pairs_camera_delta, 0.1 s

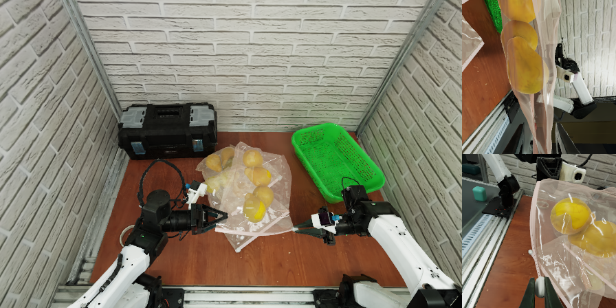R 202 221 717, -95 18 25, -5 -89 46, 9. L -25 184 700, 99 -2 16, 13 -51 -85, 30. Camera 895, 1 -63 -78

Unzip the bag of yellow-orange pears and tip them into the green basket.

R: position x=+0 y=-4 z=-7 rotation rx=-2.4 ry=-1.4 rz=+2.2 grip=-9 | L: position x=-5 y=-6 z=+11 rotation rx=-0.5 ry=-3.2 rz=-2.4 grip=-18
